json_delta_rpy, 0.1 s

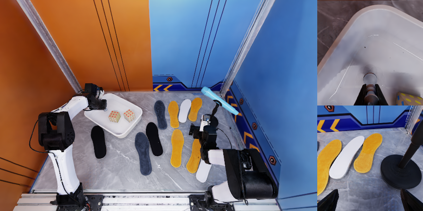R 381 -313 81, 91 -8 -41, -9 -100 -1, 92. L 545 323 72, 51 -1 -86, -2 -100 0, 16. Camera -61 -64 788, 65 0 -76, 0 -100 -1

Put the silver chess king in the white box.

{"left": {"position": {"x": 0.0, "y": 0.2, "z": -0.6}, "rotation": {"roll": 0.1, "pitch": 0.1, "yaw": 0.0}, "grip": 0.00}}
